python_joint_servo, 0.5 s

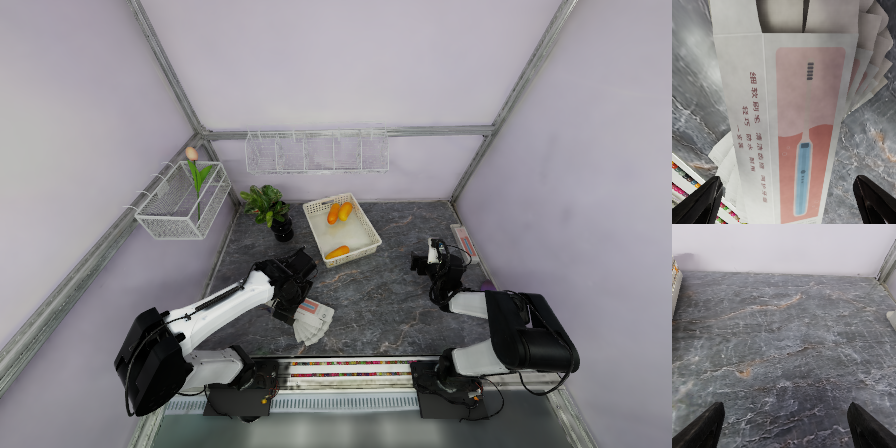R joints -3 89 22 43 -4 -3, 386 -319 82, 91 1 -41, 2 -100 2, 90. L joints -39 79 53 -59 -1 -106, 186 155 88, 6 -6 -100, 92 -38 7, 90. Camera -47 22 791, 64 1 -77, 1 -100 0
right.servo_j([-0.059, 1.558, 0.381, 0.750, -0.071, -0.050])
right.gripper.move(0.090)
left.servo_j([-0.674, 1.383, 0.933, -1.031, -0.016, -1.853])
left.gripper.move(0.090)

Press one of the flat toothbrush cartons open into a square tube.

left.servo_j([-0.665, 1.395, 0.857, -0.939, -0.016, -1.833])
